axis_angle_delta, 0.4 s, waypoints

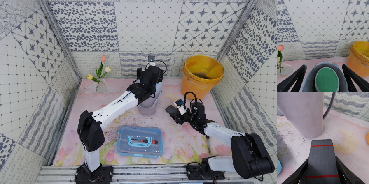R 334 -179 96, 64 51 -57, 62 -78 0, 53. L 454 -7 368, 97 -9 -21, -9 -100 -1, 86. Camera -133 69 885, 63 -1 -77, -1 -100 0

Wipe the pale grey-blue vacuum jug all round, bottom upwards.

right position: 0.0 0.0 0.0; rotation: 0.19 -0.97 -0.14 0.1; gripper: 4.1
left position: -0.1 -0.7 0.3; rotation: -0.04 0.01 -1.00 4.1; gripper: 6.4
